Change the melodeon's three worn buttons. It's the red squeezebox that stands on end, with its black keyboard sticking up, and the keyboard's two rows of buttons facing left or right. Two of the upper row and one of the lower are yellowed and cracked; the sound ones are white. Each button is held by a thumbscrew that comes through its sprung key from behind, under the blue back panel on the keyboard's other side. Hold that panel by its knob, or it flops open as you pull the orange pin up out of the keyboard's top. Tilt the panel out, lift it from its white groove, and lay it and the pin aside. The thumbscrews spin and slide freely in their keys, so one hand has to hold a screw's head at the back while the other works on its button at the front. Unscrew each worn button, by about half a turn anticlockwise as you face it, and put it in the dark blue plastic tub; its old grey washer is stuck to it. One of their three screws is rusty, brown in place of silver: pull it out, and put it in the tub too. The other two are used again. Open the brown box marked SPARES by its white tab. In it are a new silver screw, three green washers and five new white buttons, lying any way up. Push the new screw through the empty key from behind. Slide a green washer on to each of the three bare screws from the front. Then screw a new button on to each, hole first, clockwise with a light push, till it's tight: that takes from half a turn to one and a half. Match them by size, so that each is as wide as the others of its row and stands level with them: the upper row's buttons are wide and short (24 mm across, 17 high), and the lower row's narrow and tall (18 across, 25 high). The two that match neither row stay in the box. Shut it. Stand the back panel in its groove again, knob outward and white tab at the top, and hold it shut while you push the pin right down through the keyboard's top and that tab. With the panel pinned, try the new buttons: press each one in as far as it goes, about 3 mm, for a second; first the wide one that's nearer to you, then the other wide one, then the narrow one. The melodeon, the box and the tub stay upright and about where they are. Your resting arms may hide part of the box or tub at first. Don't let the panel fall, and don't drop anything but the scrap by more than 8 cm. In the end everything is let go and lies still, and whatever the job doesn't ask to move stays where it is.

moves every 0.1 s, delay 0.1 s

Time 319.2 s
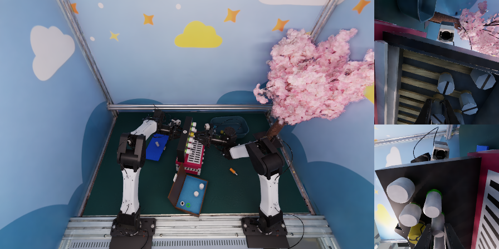C549 R511688391402498522495599488018 L503685394599511488511401506016

R503500500 L500502498574510493490
R503500500 L501503497574509494504
R503500500 L501504497574509494500
R503500500 L502505498575509494500
R503500500 L502506498578509495490
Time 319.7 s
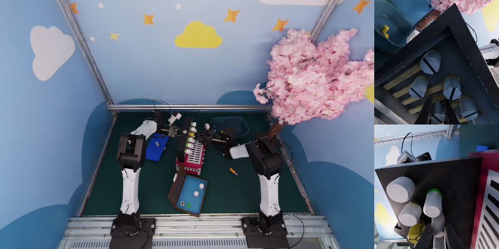C549 R511688391402498522495599489018 L503684394599509486496429430016

R503500500 L503506499580509495490
R500500500500500500490 L500500500500500500504
R500500500500500500490 L500500500500500500500
L500500500495499501500
hold
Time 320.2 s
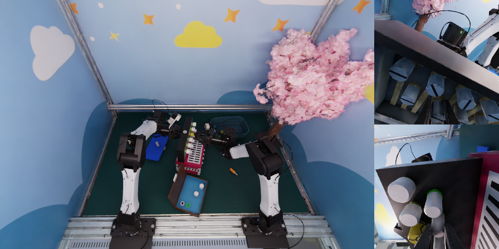C549 R511688392403498522495599489018 L503684394599508485491453412016

hold
hold
hold
hold
L500501500508500501500
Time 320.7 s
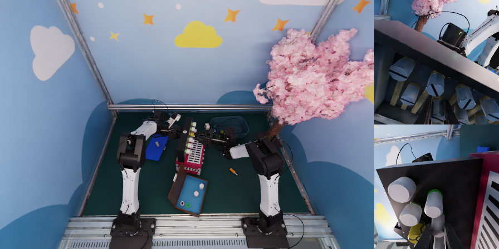C549 R511688392403498522495599490018 L503684394599507485490453412016

L500502501515501500500
L500502501522502499500
L500503501526502499500
L500503501521502499500
R500500500497500501490 L501503502515501499500
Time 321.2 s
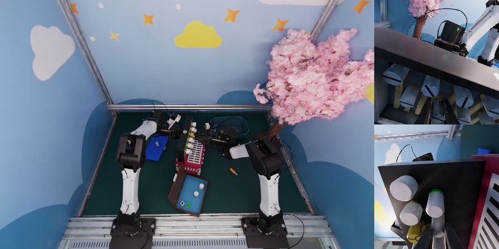C549 R511688392403498522496600494018 L503684393598509485489466407016

R500500500497500501490 L501503502510501499490
R500500500497500501490 L501503502508501499490
L500503501507501499504
L500503502507501499500
L501503502507501499500
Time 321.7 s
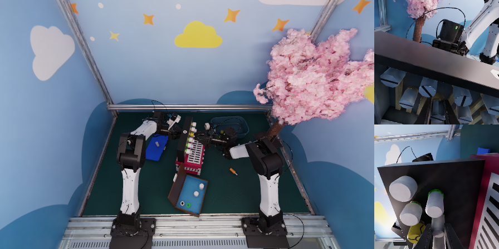C549 R511688392403498522496600492018 L503684393598509485488471405016

L501503502506500500490
L501503502506500499490
L501503502505500499504
L501503502505500500500
L501503502504500501500
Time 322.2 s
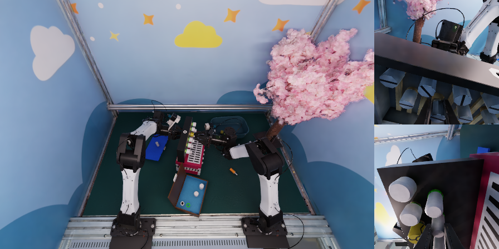C549 R511688392403497522495599491018 L503684393599508485488473404016

L501503502504500501490
L501503501486499503490
L501503501468497506504
L501502502451496508500
R500500500503500499490 L501502502440494509500
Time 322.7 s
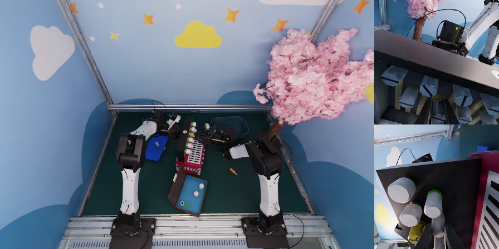C549 R511688392403497522495599488018 L503684393599508485489464407016

R500500500504500499490 L500502502450495507490
R500500499504500499490 L500502501465497505490
R500500499503500499490 L501502500479498504514
R500500499503500499490 L500502501486499503508
L500501501488499502505
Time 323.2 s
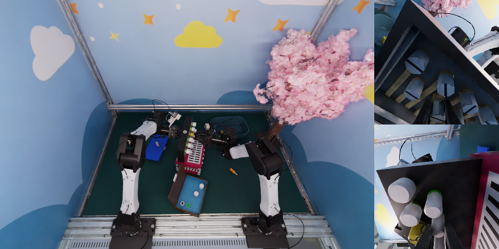C549 R511688392403497522495599490018 L503686394599510486497431428026

L501497500490500500500
L501497500492500499500
L501497501495500498500
L501498500497501498500
L498500500498500498500
